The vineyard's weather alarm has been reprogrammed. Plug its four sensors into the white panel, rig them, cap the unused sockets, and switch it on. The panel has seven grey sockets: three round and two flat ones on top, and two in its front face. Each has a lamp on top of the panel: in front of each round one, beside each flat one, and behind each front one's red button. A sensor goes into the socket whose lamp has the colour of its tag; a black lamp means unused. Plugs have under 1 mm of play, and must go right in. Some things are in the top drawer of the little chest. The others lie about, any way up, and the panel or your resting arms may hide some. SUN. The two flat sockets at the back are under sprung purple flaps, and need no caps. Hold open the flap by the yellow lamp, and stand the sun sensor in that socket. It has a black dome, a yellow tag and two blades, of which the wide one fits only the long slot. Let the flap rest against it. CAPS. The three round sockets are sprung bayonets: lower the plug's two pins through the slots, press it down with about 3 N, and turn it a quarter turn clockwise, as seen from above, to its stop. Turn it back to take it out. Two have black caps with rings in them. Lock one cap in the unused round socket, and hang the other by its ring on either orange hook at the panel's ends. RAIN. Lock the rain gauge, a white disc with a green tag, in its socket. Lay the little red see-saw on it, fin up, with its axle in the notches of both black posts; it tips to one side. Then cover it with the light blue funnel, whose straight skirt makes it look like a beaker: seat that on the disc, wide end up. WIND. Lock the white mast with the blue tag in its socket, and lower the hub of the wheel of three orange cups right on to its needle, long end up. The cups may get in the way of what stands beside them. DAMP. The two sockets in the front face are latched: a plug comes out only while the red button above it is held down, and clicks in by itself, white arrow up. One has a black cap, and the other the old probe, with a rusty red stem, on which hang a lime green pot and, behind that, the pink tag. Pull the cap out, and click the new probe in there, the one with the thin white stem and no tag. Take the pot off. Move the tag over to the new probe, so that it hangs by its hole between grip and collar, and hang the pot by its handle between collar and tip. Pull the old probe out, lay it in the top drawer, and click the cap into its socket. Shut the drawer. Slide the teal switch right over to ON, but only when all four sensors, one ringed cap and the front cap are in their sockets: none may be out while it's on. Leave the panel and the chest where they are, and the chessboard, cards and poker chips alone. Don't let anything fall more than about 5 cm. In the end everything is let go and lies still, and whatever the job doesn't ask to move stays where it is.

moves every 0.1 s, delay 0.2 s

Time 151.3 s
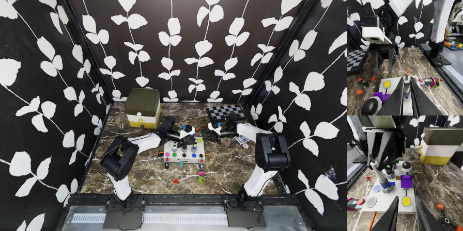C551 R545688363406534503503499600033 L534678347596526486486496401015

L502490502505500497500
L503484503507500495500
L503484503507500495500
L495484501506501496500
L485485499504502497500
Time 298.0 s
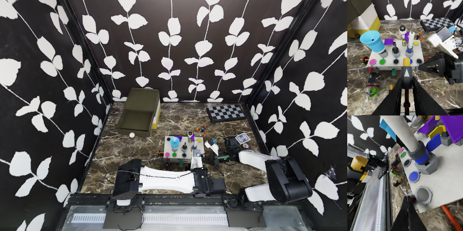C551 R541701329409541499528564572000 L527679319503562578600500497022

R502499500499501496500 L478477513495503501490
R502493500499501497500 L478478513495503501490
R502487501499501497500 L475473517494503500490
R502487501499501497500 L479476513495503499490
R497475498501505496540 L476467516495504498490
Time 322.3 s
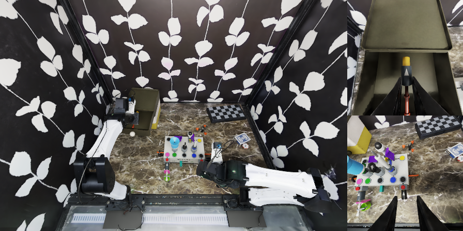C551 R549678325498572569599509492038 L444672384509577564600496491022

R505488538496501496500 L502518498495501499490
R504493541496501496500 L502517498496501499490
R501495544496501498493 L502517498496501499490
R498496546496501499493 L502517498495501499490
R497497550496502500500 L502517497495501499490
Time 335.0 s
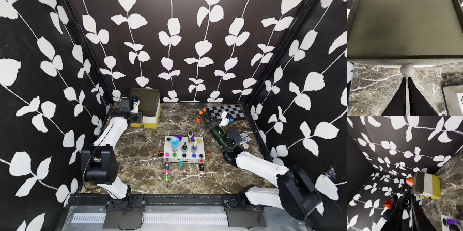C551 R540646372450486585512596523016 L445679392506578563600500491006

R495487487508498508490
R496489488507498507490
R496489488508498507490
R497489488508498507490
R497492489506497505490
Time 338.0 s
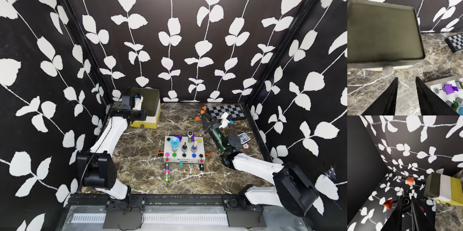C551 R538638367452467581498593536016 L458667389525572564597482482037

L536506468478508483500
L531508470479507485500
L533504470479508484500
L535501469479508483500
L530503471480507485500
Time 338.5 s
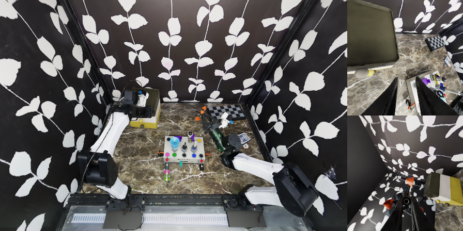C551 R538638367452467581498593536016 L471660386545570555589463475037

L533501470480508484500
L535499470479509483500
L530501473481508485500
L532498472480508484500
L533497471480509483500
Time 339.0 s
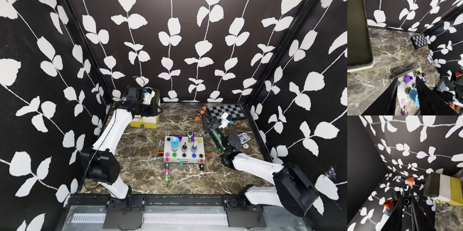C551 R538638367452467582498593536016 L483654383563564544577444470037

L529497475481508486500
L531495475481509485500
L533493476481509484500
L528495477482508486500
L531493478483508485500
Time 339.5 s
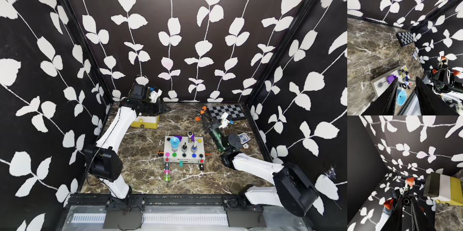C551 R538638367452467582498593536016 L496648379578554531562428470037

L533489479483508483500
L528491481484507486500
L529491482484508485500
L527494484483508486500
L526495485484508487500
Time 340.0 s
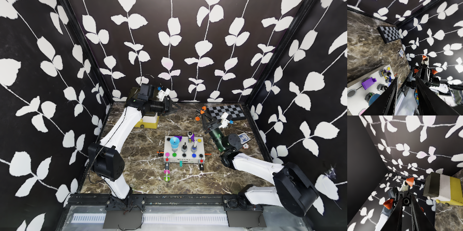C551 R538638367452467582498593536016 L508641375589540520544415472037

L518502486485507491500
L514506487486506493500
L512509488486505494500
L512511489486505495500
L511511489486505496500
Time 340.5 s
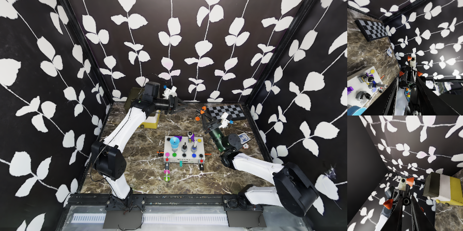C551 R538638367452467582498593536016 L517634373596526511528408474037

L509511491487504497500
L507513491488504498500
L507515491488504499500
L507515492488504499500
L506516493488504500500
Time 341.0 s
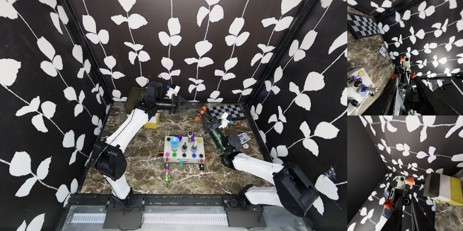C551 R538638367452467582498593536016 L522631371598518507520405476037

L504519493488503501500
L501521494488502502500
L500521494489502503500
L499521494490502504500
L499520494490502504500
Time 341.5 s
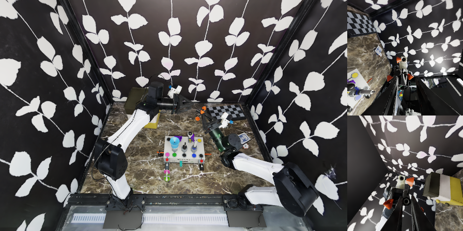C551 R538638367452467582498593536016 L524629371599515505516404478037

L499520495490502504500
L499517496492501503500
L499512497494501502500
L499506498497500501500
hold
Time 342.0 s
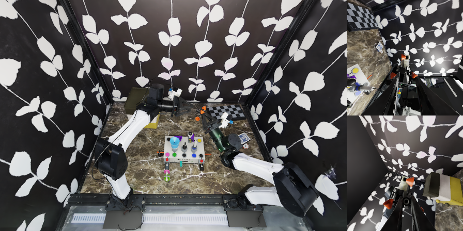C551 R538638367452467582498593536016 L524634370598517502518403484037

hold
L500498500
L500498500
L500498500
L500498500
L500498500
L500497500
L500497500
L500497500
L500497501
L500497500
L500497500
L500497500
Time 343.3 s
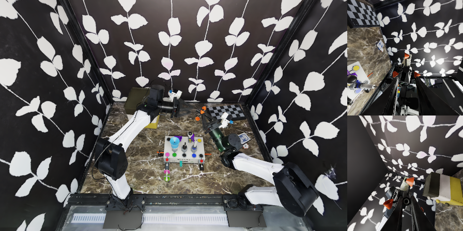C551 R538638367452467582498593536016 L524635369598518501518403487037

L500498500
L500498500
L505499501
L511499503
L515501503
L516502506
L512503508
L511505510
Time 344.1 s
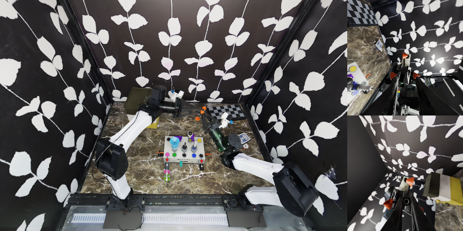C551 R538638367452467582498593536016 L527635368598518500518403486037

L510504509
L511504508
L509503508
L509503508
L509503507
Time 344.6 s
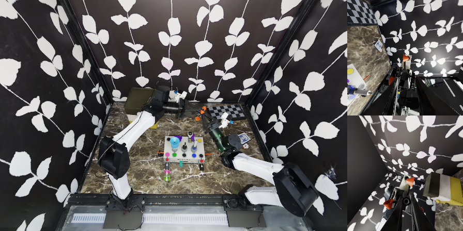C551 R538638367452467582498593536016 L530636368598518500518403486037

L508503507500499500500
L506502507
L504502508
L503502507
L502502507
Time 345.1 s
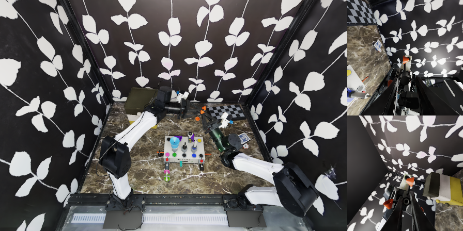C551 R538638367452467582498593536016 L533636368598518500518403486037

L502502507
L502502506
L501502504499500500470
L500501501500500500470
L500500500500500500485
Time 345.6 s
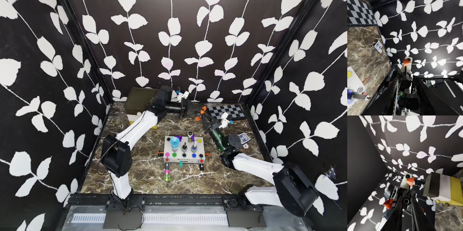C551 R538638367452467582498593536016 L533637370598518501518403486030

L500499500500500500492
L499499500500500500492
L499499500500500500492
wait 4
R500500500500500500519
R500500500500500500519
R500500500500500500514
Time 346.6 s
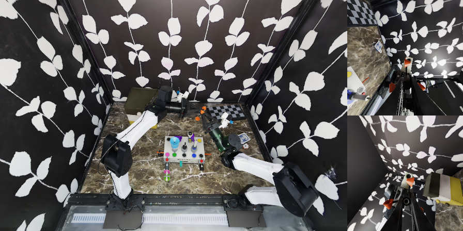C551 R538638367452467582498593536017 L533637370598518501518403487016

hold
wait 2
R505504490
R511508481
R514512475499501497500
R513512475499501494500
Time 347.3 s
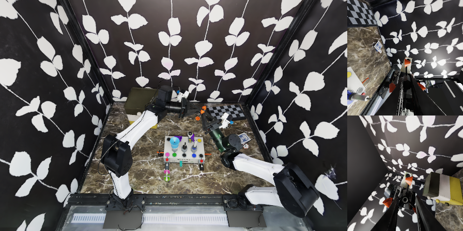C551 R539639366452468582498593536033 L533637370598518501518403486016

R508517479498503487500
R502526483496505480500
R499534487494506474500
R499539490492508470500
R500542491491509468500 L501506495504500506490
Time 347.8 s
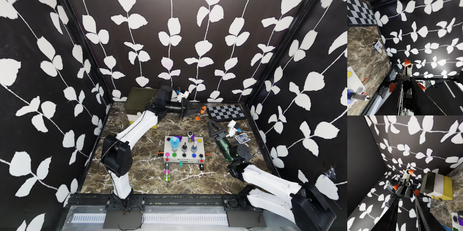C551 R544641355452470583506593537033 L533637370598518501518403487017

R500544490491509467500 L501510491508500513490
R502547490490510466500 L501512488512500518490
R503548490491510466500 L501513486514500521490
R505547490491510465494 L499520486514500523490
R507545490491511465494 L497526487513499525490
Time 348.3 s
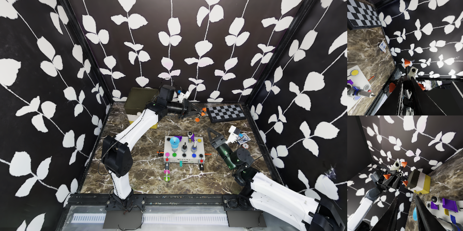C551 R544649349452489587537588531033 L534637368596527502527406479017

R508543490492511465500 L496527488513499526490
R509539489493511466500 L496526488513499526490
R511534489494511467500 L496526489513498526490
R512529488495512468500 L495527490513498526490
R513524488496512469500 L494527491513498526490
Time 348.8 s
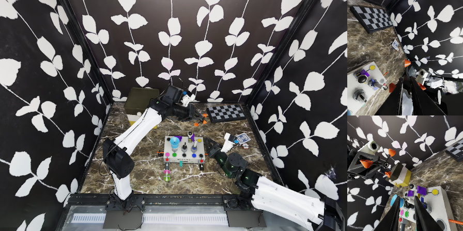C551 R545664342460514591569570520028 L535642361586551508550422463017

R514522489497512469500 L494525492513498526490
R515522489497513469500 L494524493514498526490
R515525488496513468500 L493523493514497526490
R515524487496512469500 L492523493514497526490
R517522487497513470500 L491522494514497526490
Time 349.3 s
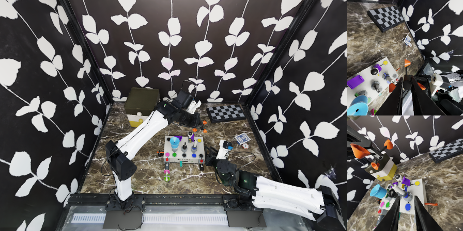C551 R546673336476529593590543510028 L536648355569571517568446451017

R518520487498512471500 L491520496514497525490
R517517488499511473500 L491518497513497523490
R518512491500510479500 L491515500511496520490
R516504495502508486500 L491513500511496518490
R513496498503506493500 L491512500511497517490
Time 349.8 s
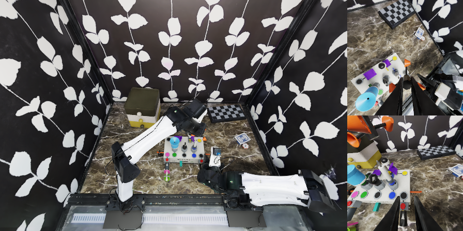C551 R548684331497541591600508500028 L536654349548583528578474443016

R509494500504504495500 L492512499510497516490
R506493501504503496500 L493510501507497513490
R503493501504502497500 L493511503505497510490
R502493501503501496500 L493510504504497507490
R502494501503501497500 L494511503504497506490
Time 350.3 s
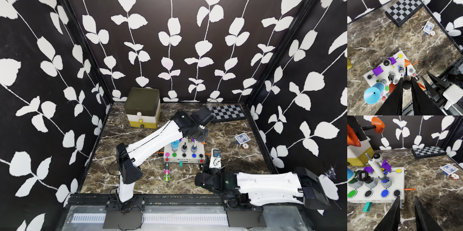C551 R551686330504541591600502495028 L535658347535586536581492442016

R502496501 L495512501503498506490
L497508502503498504490
L497503503503498502490
L497503503503498502490
L497503503502498502490
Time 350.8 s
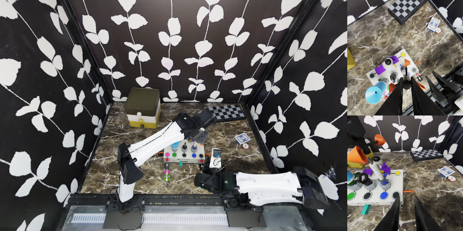C551 R552684330506538592600499494028 L534660347530587538582497442017

L497501502502499502490
L498500502
hold
hold
hold
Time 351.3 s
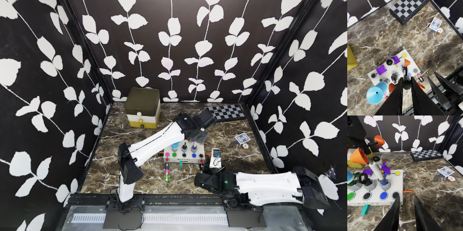C551 R552684330506538592600499494028 L534661348529587540582499443017

hold
L499502499
L498503498
L499502498
L499497499
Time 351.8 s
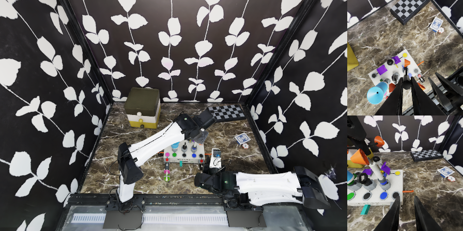C551 R552684330506538592600499494028 L534662348528587540582500443017

L500493499
L500493499
L499493499
L499493499
L499493499
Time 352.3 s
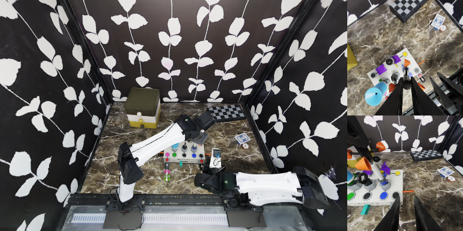C551 R552684330506538592600499494028 L534664347527588540582501443017

L499493499
L499494499
L500497500
hold
hold
L500502500
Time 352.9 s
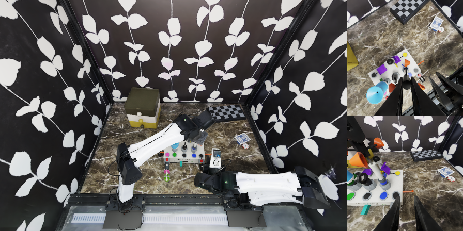C551 R552684330506538592600499494028 L533662347528587540582500443017

L500503500
L501504500
L500505500
L500506500
L500508501
L500509501
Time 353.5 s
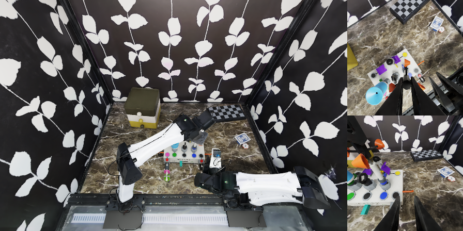C551 R552684330506538592600499494028 L533663347528587540582500443017

L500509501
L500509501
L500509501
L499506501
L499504501
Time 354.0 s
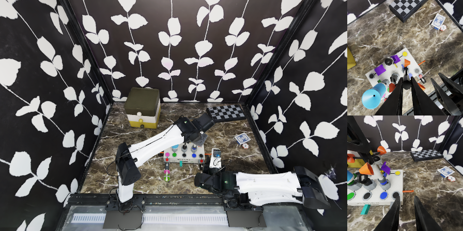C551 R552684330506538592600499494028 L533666347528587540582500443017

hold
L499502501
L499502501
L498502501
L499502500
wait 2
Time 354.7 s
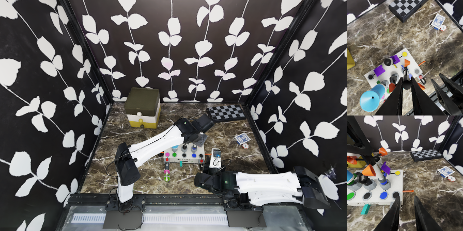C551 R552684330506538592600499494028 L534667347528587541582500443017

hold
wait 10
L500501499500499500518
L499501500500499500518
L499501500500499500514
L500498501
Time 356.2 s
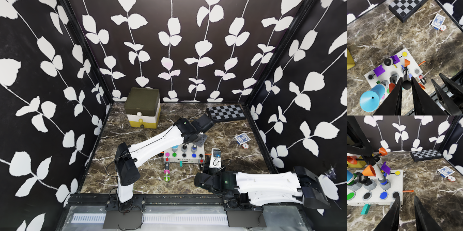C551 R552684330506538592600499494028 L533668347528587540582500443026

L501497501
L501497501
L496492496500499500500
L491487491499499502500
L490473488500499500500
L492460486502500498500
R489504495497500500500 L487453485502500497500
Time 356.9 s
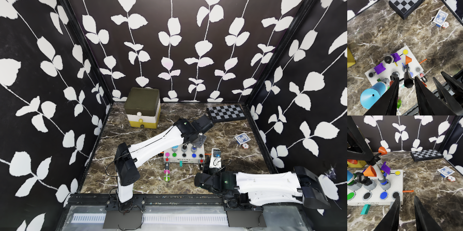C551 R552684330506538592600499494028 L532668346526588539582501443033

R478508490494499500500 L479454484
R477507490494500501500 L479469488
R474508488493501503500 L472478491500498502522
R472509487491502504500 L467483493500497503522
R464512484490502503500 L461481495500496503512
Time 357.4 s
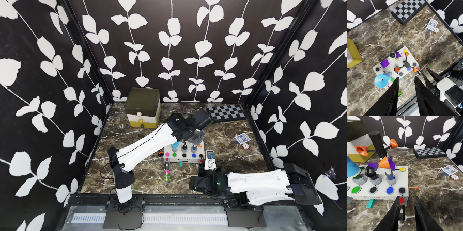C551 R545686327505542591600496496028 L527652341530586541582498443038

R475510487492502503500 L469485498500496502500
R477511486491502502500 L464492502500494502500
R475511485490502502500 L462498505500492502500
R465513483489502502500 L455502507499489502500
R475512487492502501500 L466501506500491502500
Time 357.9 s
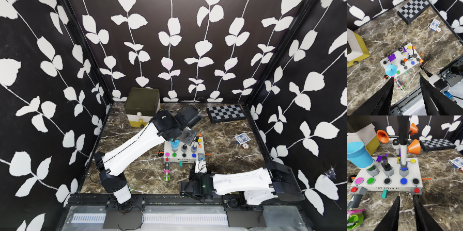C551 R533690322503551586600498497028 L515645339528586542584498446054

R480513489492502500500 L467501506500491501500
R482514491492502500500 L465503507500490502500
R474516490491501500500 L456505509500488502500
R480514491493501500500 L467502507500490501500
R485516497495501501500 L466501506500490501500
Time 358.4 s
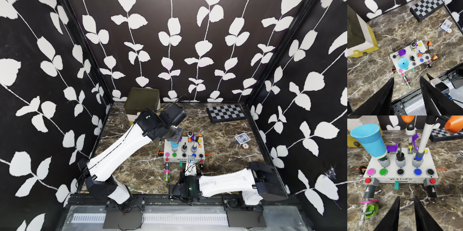C551 R521694318503560580600499497028 L500645341522587544590499457054

R488518502497501501500 L465502507500490501500
R486520506497501502500 L459505509499488502500
R487518507 L468504506499491502500
R491516509 L474502504500494502500
R495513510 L478504503499495502500
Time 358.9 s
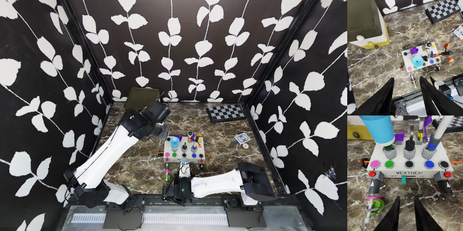C551 R515700316502564577600500498028 L485645344516586548596498471054

R497513510 L478505504499496502500
R501514509 L481504504499497502500
R503515507500501497500 L485504503499498502500
R503514506500501497500 L489504502499499502500
R503513506500501497500 L491504502498499501500
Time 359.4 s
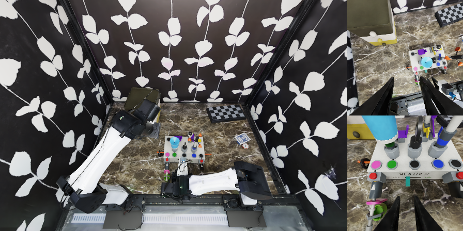C551 R512703319500565576600503497028 L476644345511586550598499480054

R504512507500501497500 L491504502
R505511507500501497500 L490504502498499501500
R505512507500501497500 L491504501499499501500
R505511505500501497500 L494504500
R505510504500501497500 L497504500
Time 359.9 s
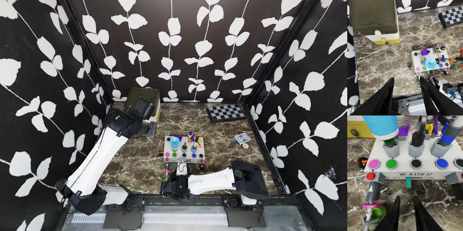C551 R512705320501565576600502498028 L472644346510586550599499483054

R505508504500502497500 L499503501
R506508504500502497500 L500504502
R506507504500502497500 L500503502
R505505503 L501502502
R504503502 L501502502
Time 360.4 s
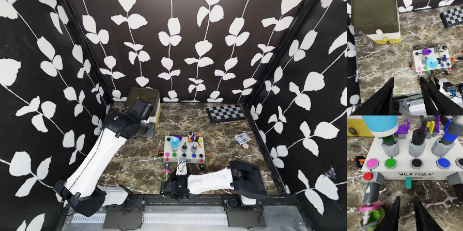C551 R512707321502565576600501497028 L470645345509586550599499484054

R503502501 L501502502
R503501500 L501502501
L501501501
L501501501
hold
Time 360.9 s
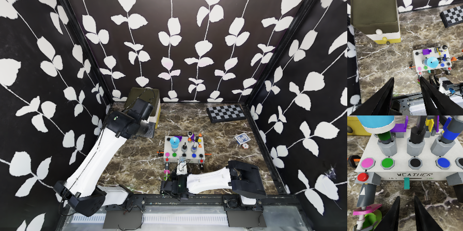C551 R513708321503565576600499496028 L470645345509587549599499483054

hold
hold
hold
hold
R497506508500499501500
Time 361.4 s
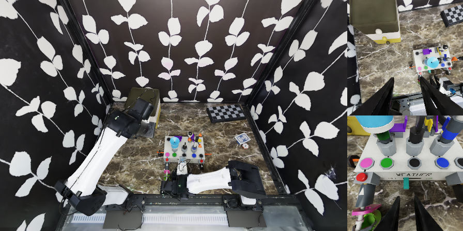C551 R513708321504565576600499496028 L470646346509587549599500483054

R495512516500499502500
R494516523
R492518524501498503500
R497512516500497503500
R503507508500497502500
R510502503500497502500
